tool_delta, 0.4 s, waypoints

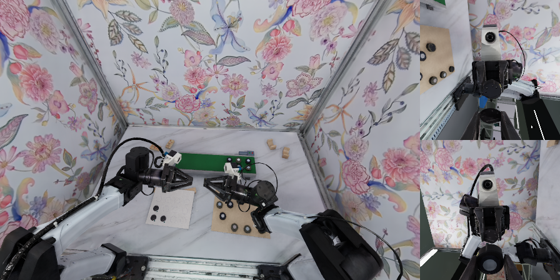R -8 569 287, -96 -14 25, -15 99 -3, 28. L -79 559 292, 99 17 -3, 17 -99 0, 24. Camera 809, -1 76 65, 100 1 0

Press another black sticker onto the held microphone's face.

R500500500500500500494 L500502512500500500497
